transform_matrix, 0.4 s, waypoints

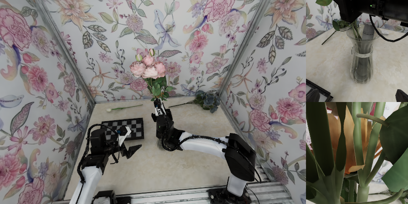R 402 3 301, 99 -12 3, -12 -96 24, 4. L 250 161 221, 44 -86 -27, -89 -46 1, 95. Camera -78 71 832, 69 -2 -72, -7 -100 -3
right matrix: 0.004 -0.124 0.992 0.402 0.240 -0.963 -0.121 0.003 0.971 0.239 0.026 0.301; gripper: 0.004
left matrix: 0.137 -0.887 0.441 0.250 -0.236 -0.461 -0.855 0.161 0.962 0.013 -0.272 0.221; gripper: 0.095

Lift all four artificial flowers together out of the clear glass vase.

right matrix: -0.045 -0.135 0.990 0.398 0.208 -0.970 -0.123 -0.001 0.977 0.200 0.072 0.336; gripper: 0.000
